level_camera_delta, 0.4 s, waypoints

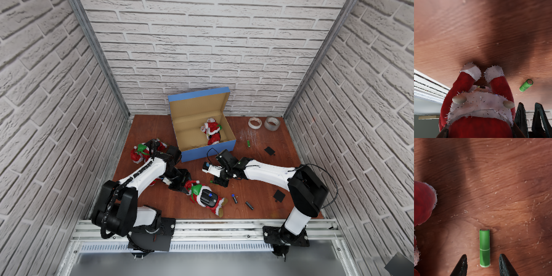R 79 828 363, -42 90 13, 31 0 95, 33. L -57 795 302, 55 82 -17, 31 0 95, 47. Camera 886, 3 79 61, 100 -4 0

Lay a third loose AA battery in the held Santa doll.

R502541502500500499501 L500500500500500500497
